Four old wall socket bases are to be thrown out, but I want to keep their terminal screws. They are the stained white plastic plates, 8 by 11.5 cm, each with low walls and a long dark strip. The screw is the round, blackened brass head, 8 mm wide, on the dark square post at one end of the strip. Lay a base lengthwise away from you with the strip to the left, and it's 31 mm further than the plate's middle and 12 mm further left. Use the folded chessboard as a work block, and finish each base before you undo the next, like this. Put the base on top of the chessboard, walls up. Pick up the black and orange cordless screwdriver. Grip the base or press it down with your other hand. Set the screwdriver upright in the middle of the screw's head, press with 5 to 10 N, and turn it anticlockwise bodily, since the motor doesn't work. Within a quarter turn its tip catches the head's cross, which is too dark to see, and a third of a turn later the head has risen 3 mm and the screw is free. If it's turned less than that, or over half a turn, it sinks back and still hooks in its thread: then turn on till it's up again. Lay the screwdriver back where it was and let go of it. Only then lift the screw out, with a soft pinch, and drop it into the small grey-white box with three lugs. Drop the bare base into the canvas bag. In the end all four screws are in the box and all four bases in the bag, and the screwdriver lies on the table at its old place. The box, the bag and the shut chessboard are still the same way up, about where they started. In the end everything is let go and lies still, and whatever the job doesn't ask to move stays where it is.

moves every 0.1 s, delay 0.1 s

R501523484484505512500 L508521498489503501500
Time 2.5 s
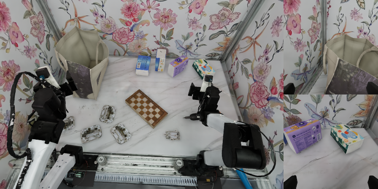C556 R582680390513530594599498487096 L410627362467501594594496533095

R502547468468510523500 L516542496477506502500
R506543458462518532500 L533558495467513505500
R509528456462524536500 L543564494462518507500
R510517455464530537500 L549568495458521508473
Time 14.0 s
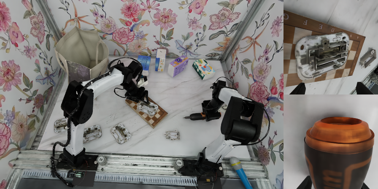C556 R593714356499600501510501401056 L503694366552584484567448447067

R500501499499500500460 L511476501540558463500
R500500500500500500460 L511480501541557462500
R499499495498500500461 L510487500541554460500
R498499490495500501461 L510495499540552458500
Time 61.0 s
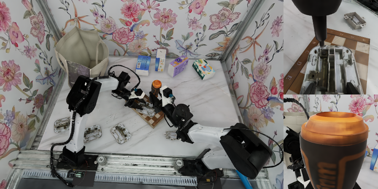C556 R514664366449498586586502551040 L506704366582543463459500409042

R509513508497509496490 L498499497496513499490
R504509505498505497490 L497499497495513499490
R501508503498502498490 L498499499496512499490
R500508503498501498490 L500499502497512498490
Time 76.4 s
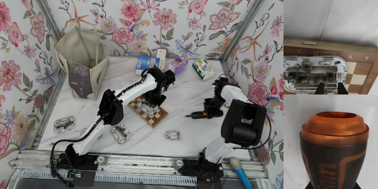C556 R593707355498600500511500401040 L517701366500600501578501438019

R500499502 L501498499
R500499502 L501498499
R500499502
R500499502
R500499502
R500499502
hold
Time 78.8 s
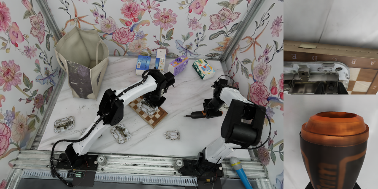C556 R594710357500600505511505401041 L517704366499600501578501438019

R497510487493500502521
R496510483491500502500
R496501482491500502500
R495492482491500502500
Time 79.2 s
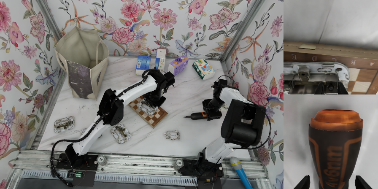C556 R594710357500600504511504401061 L517704366499600501578501438019

R496481487493500502500
R497473491495500501500
R498475493496500501500
R498480493496500501500
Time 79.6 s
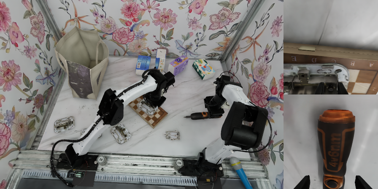C556 R594702358500600505511505401061 L517704366500600501578501438019

R497493489494501502500
R497502487493500502500
R496508487492500502500
R496509488493500502500
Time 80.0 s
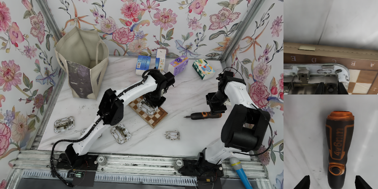C556 R594696358500600506511506401061 L517704366500600501578501437019

R497508490494500501500
R498508491494500501500
R498508492495500501500
R498508493495501501500
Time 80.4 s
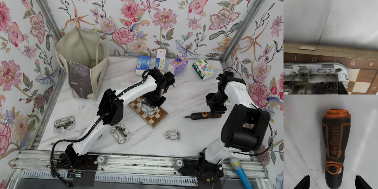C556 R594696357500600504511504401061 L517704366500600501578501437019

R499508494496501501500
R499508495497500501500
R499506496
R499504497
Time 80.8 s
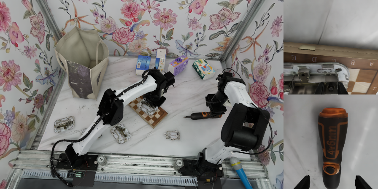C556 R593698356499600502511502401061 L517704366500600501578501437019

R499502499
hold
hold
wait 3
L500501500500500500488
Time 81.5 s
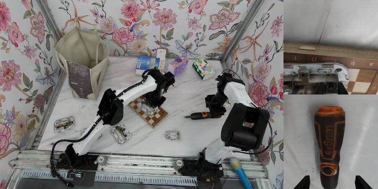C556 R593698355498600501511501401061 L517704366500600501578501437019

L500501500500500500488
L500500500500500500495
hold
L501496501501500499500
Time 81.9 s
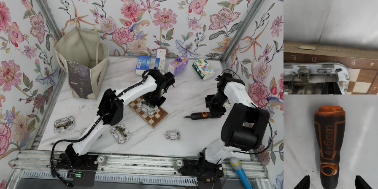C556 R593698355498600501511501401061 L517704366500600501578501437006

L501492501502500498500
L501487501502500497500
L502483502503500496500
L503481502503500496500
L503481502503500496500
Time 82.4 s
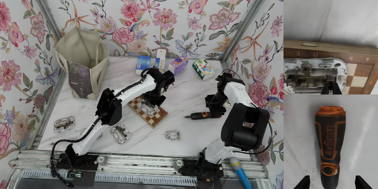C556 R593698356498600501511501401061 L517701366502600503578500437006

L502487502502500497500
L501492502
L501495502
L501497502
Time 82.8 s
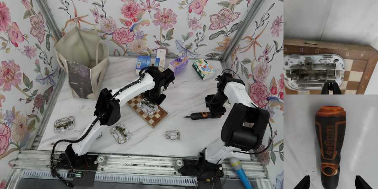C556 R593698356498600501511501401061 L517697366504600505578500437006

L501497502
L501498502
L501498502
L501498502
L501498502
L501498502
L501498501
hold
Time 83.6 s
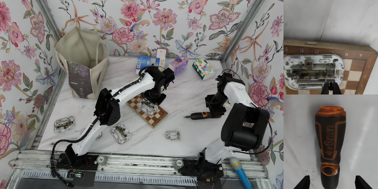C556 R593698356498600501511501401061 L518697367505600505578499437006

hold
hold
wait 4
L510502493503504498500
L522502485505508496500
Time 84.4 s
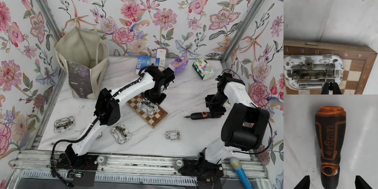C556 R593698356498600501511501401061 L518697367506600506578499437006

L534505460506515496500
L546505439507522495500
L553506423507526494500
L556506422508527493500
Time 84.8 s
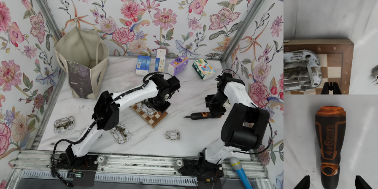C556 R593698356498600501511501401061 L527698349509599506565499424006

L550512435507523493500
L544519445506519494500
L525526465504512497500
L509532483503506501500
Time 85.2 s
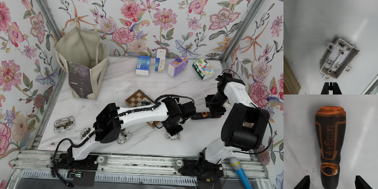C556 R593698356498600501511501401061 L541701326517598506544498410006

L500528497502502502500
L500519502503500501500
L502513502
L501511501
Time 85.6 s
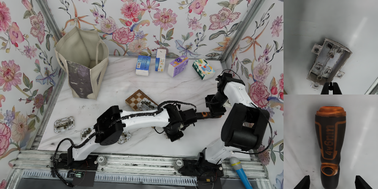C556 R593698356498600501511501401061 L541706325517598507543499410006

L501510501
L500510500
L499509500
L499508500
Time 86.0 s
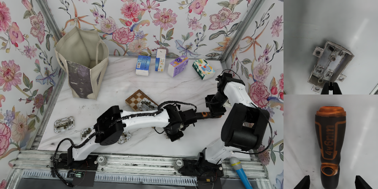C556 R593698356498600501511501401061 L541707326517598508543500410006

L499506500
L500504500
L500504499
L499504499
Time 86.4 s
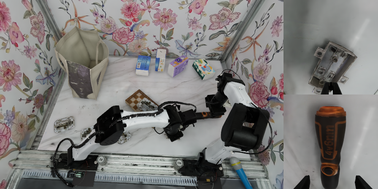C556 R593698356498600501511501401061 L541707326517598509543501410006

L499504499
L499504499
L499504499
L499503499
L500503499
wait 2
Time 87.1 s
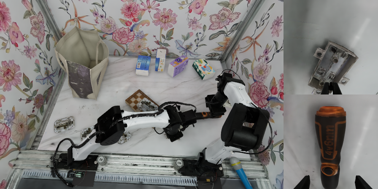C556 R593698356498600501511501401061 L541708326516598509543501410006

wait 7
L502502501
L503505504
L504507505
L504508506
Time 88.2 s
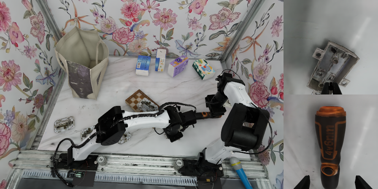C556 R593698356498600501511501401061 L540710326514599508543501410006

L505503506
L506498505
L505497504500501498508
L504497504500501498508
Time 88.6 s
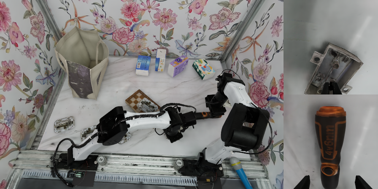C556 R593698356498600501511501401061 L541712326514599508543501410009

L504497504500501498505
L504497504
L504497504
L503498503
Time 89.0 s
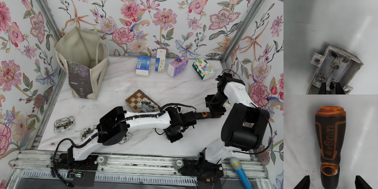C556 R593698356498600501511501401061 L541711326515598509542501409013

L498500502500500501500
L492501499499500504500
L491489499501509504500
L490476499502517504500
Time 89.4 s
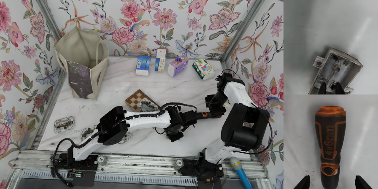C556 R593698356498600501511501401062 L541711327515598509540502409013

L475470517504531506500
L461466534506541508500
L443468551505548510540
L435468559504553511540
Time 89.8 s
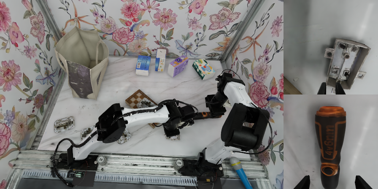C556 R593698356498600501511501401062 L535706337512599507510506401032

L431472557501555512536
L431479553499557513516
L439481548497551510509
L447483547496545507500
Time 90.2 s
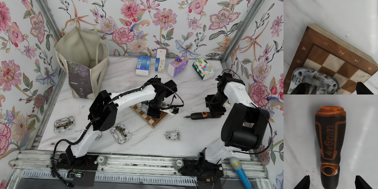C556 R593698356498600501511501401062 L515700360505600506464507407068

L460491535495533506500
L470501522494524505500
L482505503493516505500
L492504491493511504500
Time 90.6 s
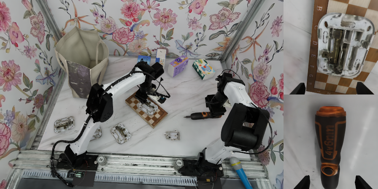C556 R593698356498600501511501401062 L505697376503600505443506418068

L498500487495507502500
L499500487495504501500
L499500487495502501500
L499500487495501501500
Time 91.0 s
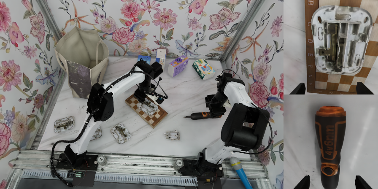C556 R593698356498600501511501401062 L505697375502600503439504421068

L499500489496501501500
L499500492
L499500495
L499500498
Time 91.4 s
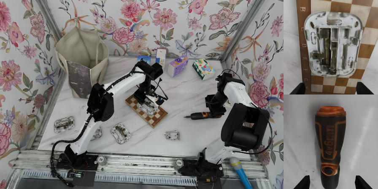C556 R593698356498600501511501401062 L504697372502600500438501421068

hold
hold
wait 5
L502506501502500499500
L505514502502501499500
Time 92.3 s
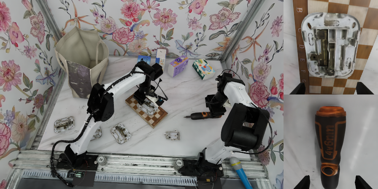C556 R593698356498600501511501401062 L504699372501600499438499421068

L505516502503501498500
L508511505504501497500
L507508505504501497500
L507502507505500497500
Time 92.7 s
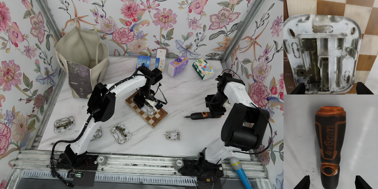C556 R593698356498600501511501401062 L503705370499600496438496422068

L506501507504500497500
L505500506504500497500
L505501506504500497500
L504503505503500498500
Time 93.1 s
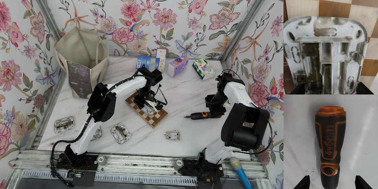C556 R593698356498600501511501401062 L504707370500600498438498422068

L504505505503500498500
L504507505503500498500
L503508505
L503509504502500499500
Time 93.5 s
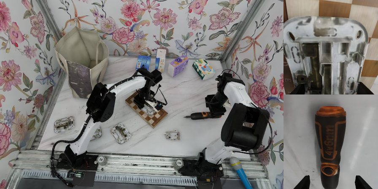C556 R593698356498600501511501401062 L504707370501600498438499422068

L503509504
L503509504
L503508504501500500460
L503508504501500500460
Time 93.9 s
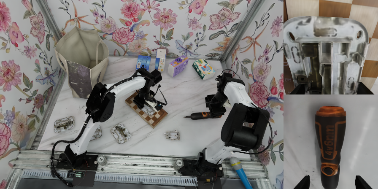C556 R593698356498600501511501401062 L504707371502600499438500422059

L501508502500500501460
L501507501500500501460
L497507498498500503460
L493506494496500504460
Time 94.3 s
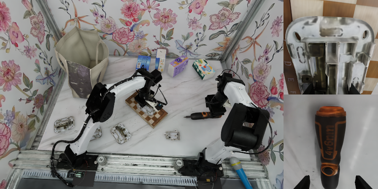C556 R593698356498600501511501401062 L504707371502600500438501422042

L493493493496500504490
L493480493496500504490
L498469499499500502490
L505461506502500499490
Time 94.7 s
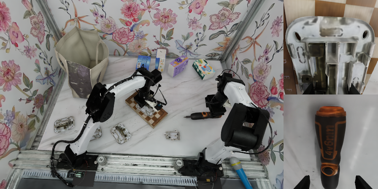C556 R593698356498600501511501401062 L504703370501600498438499422042

L503474504
L499489500
L494502496497500503490
L496504497498500503490
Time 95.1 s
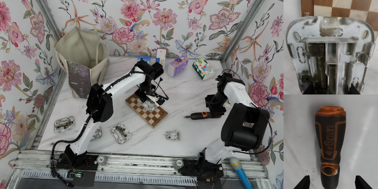C556 R593698356498600501511501401062 L505695372503600501438503422042

L498503499
L498503499
L498502499
L499502500
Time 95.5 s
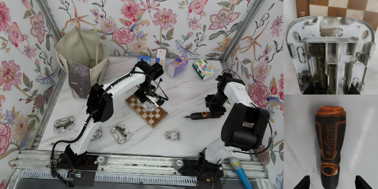C556 R593698356498600501511501401062 L505696371502600500438501422042

hold
hold
L500498502
L501497502
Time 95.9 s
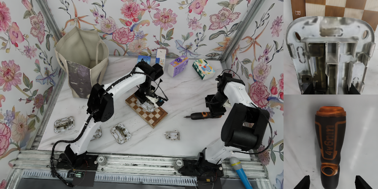C556 R593698356498600501511501401062 L504697371501600499438500422042

L501498501
hold
hold
hold
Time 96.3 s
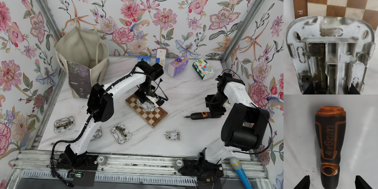C556 R593698356498600501511501401062 L504696371501600500438500422042

L494490503502494498490
L488480506504487497490
L475459510507479493490
L464436514511473490490
L456416521515468486490
L453409523517465484490
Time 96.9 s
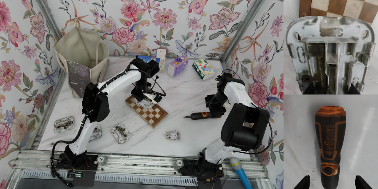C556 R593698356498600501511501401062 L497685375506600507455509411042

L452415521516463484490
L453420521515462484490
L452422524515459481490
L449422526517457479490
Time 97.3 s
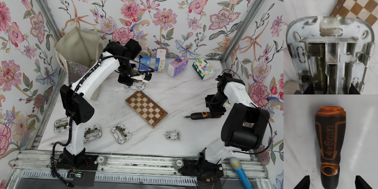C556 R593698356498600501511501401062 L483661384515596525492526404042

L444423528518454476490
L442423531520453474490
L439425535522451471490
L437427538524451468490
